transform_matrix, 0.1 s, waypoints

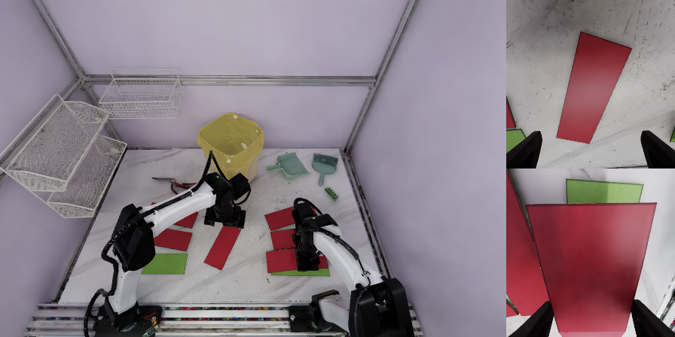R 173 -258 66, 0 1 -100, -100 -5 0, 73. L 280 6 98, 1 -1 -100, -12 -99 1, 89. Camera -109 -81 905, 63 -1 -78, 0 -100 1
right matrix: 0.052 -0.999 -0.003 0.173 -0.999 -0.052 0.008 -0.258 -0.009 0.002 -1.000 0.066; gripper: 0.073
left matrix: 0.993 -0.118 0.007 0.280 -0.118 -0.993 -0.012 0.006 0.008 0.011 -1.000 0.098; gripper: 0.089

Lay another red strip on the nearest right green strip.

right matrix: -0.008 -1.000 -0.009 0.168 -1.000 0.008 0.000 -0.264 0.000 0.009 -1.000 0.064; gripper: 0.068
left matrix: 0.985 -0.171 -0.009 0.278 -0.170 -0.985 0.013 -0.001 -0.011 -0.011 -1.000 0.087
